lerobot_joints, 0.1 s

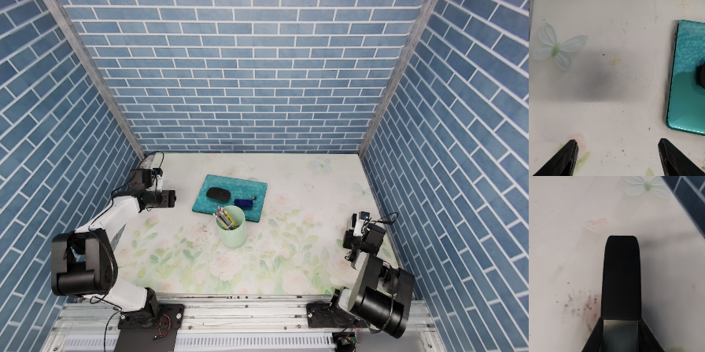R joints -30 75 15 19 -13 -11, 281 -425 32, 74 -18 -65, -23 -97 0, 26. L joints 6 90 60 -25 3 4, 397 337 112, 57 0 -82, 0 -100 0, 74. Camera -127 -58 886, 64 -1 -77, -1 -100 1
{"right_j1.pos": -29.9, "right_j2.pos": 75.0, "right_j3.pos": 14.7, "right_j4.pos": 19.0, "right_j5.pos": -12.7, "right_j6.pos": -10.7, "right_grip.pos": 28, "left_j1.pos": 5.7, "left_j2.pos": 90.0, "left_j3.pos": 59.7, "left_j4.pos": -25.1, "left_j5.pos": 3.1, "left_j6.pos": 4.4, "left_grip.pos": 80}

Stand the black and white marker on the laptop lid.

{"right_j1.pos": -29.7, "right_j2.pos": 72.3, "right_j3.pos": 16.2, "right_j4.pos": 13.5, "right_j5.pos": -12.0, "right_j6.pos": -10.4, "right_grip.pos": 0, "left_j1.pos": 5.7, "left_j2.pos": 90.0, "left_j3.pos": 59.7, "left_j4.pos": -25.1, "left_j5.pos": 3.1, "left_j6.pos": 4.4, "left_grip.pos": 80}
